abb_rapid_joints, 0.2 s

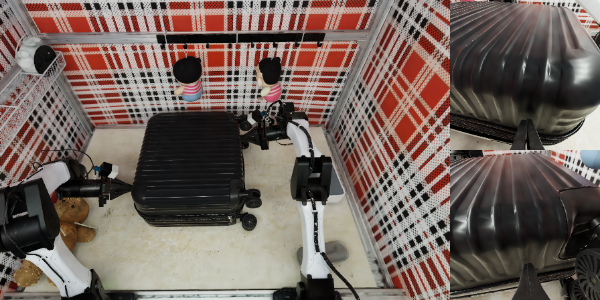R joints 1 148 139 -66 -70 -73, 531 -141 164, 9 94 -33, 99 -10 -3, 0. L joints 19 104 68 -71 69 109, 316 247 162, 20 -92 -35, -98 -22 1, 0. Camera -122 -67 885, 64 0 -77, -1 -100 -1
T_ROB_R: MoveAbsJ [0.5,148.1,138.9,-65.9,-70.4,-72.9], vmax, fine, tool0;
T_ROB_R: g_MoveTo 0.0;
T_ROB_L: MoveAbsJ [19.1,104.4,67.5,-70.9,69.2,108.8], vmax, fine, tool0;
T_ROB_L: g_MoveTo 0.0;

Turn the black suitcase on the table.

T_ROB_R: MoveAbsJ [4.3,149.1,140.0,-66.8,-72.5,-72.8], vmax, fine, tool0;
T_ROB_L: MoveAbsJ [15.1,100.8,61.6,-76.9,69.6,112.3], vmax, fine, tool0;
